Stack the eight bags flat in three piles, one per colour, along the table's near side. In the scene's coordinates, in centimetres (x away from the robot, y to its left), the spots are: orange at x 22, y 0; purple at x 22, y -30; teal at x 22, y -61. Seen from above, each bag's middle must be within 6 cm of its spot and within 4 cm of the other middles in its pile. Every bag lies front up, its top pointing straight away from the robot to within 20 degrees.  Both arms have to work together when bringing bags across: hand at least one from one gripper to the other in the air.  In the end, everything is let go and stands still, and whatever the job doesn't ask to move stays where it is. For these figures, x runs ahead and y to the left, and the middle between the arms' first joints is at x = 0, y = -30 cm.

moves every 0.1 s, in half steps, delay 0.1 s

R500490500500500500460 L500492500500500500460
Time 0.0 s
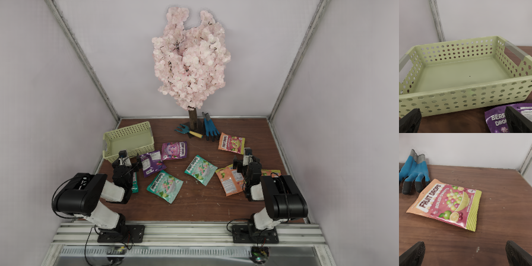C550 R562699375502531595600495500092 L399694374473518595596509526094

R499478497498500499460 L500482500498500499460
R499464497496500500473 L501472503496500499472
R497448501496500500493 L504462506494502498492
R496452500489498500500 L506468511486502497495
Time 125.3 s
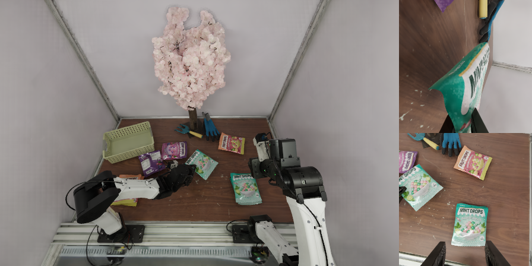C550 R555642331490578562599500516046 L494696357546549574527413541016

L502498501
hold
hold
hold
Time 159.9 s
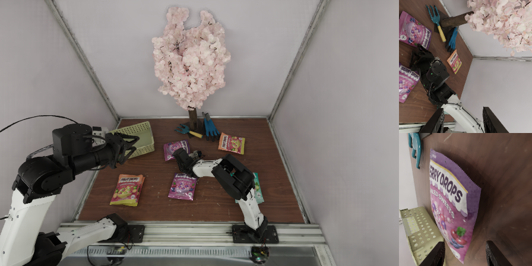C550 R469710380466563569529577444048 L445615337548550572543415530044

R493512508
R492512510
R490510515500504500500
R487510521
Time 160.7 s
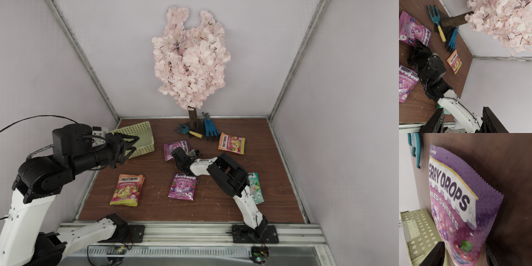C550 R465712386465561571526579445048 L445615337548550572543415530044

R490508526
R491508516
R496506505497498497460
R497506503497500497460
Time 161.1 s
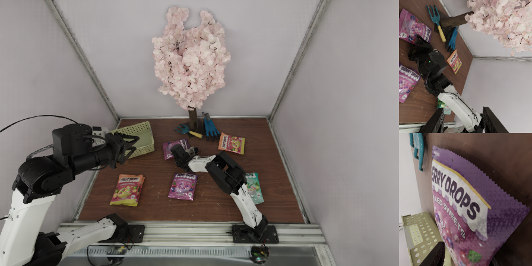C550 R463712390465561571526579444038 L445615337548550572543415530044

R499500504499500497471
R507514494494500493482
R507512492492500493482
R507508492492500493482
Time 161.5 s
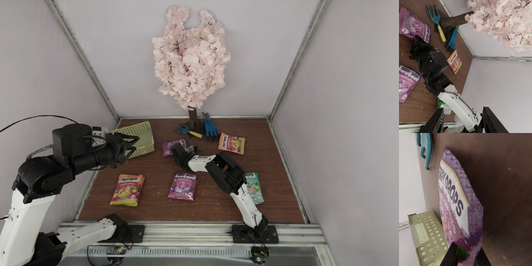C550 R462710392464559572524581446019 L445615337548550572543415530044

R508494490492500493490
R510480487492500493490
R511444483492500493490
R512408481492500493490
R513390479494500493490
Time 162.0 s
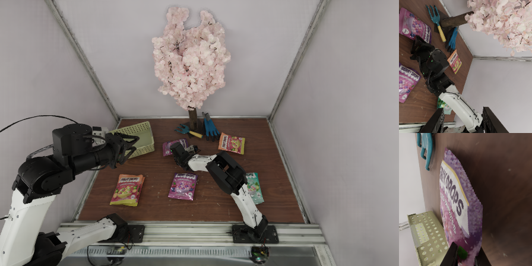C550 R463708391465561571525580445018 L445615337548550572543415530044

R510382480497500497484
R506408485500500500485
R498422495505500504485
R492430499508500507485
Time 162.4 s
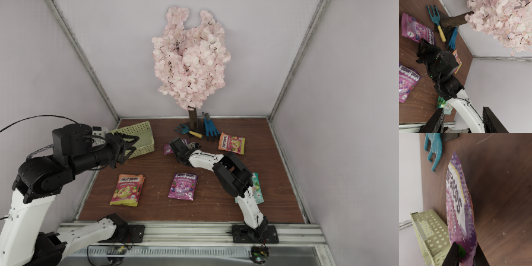C550 R466701388468566568530575441016 L445615337548550572543415530044

R488432502509500510490
R485428505511500511490
R484426507513500512490
R485430509511500511490
